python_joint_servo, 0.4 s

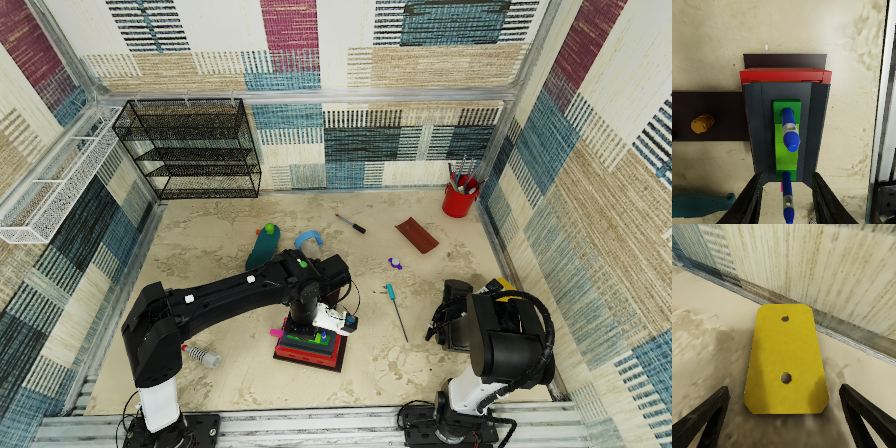R joints -8 90 14 36 40 30, 269 -458 34, 46 -73 -50, -85 -53 0, 92. L joints -58 109 92 -74 -1 45, 189 8 118, -2 3 -100, -97 22 3, 39. Camera -122 -65 881, 63 0 -77, -3 -100 -2
right.servo_j([-0.148, 1.575, 0.238, 0.637, 0.706, 0.521])
right.gripper.move(0.092)
left.servo_j([-1.011, 1.902, 1.598, -1.296, -0.013, 0.788])
left.gripper.move(0.039)

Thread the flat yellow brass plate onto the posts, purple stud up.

right.servo_j([-0.207, 1.679, 0.263, 0.739, 0.659, 0.475])
right.gripper.move(0.093)
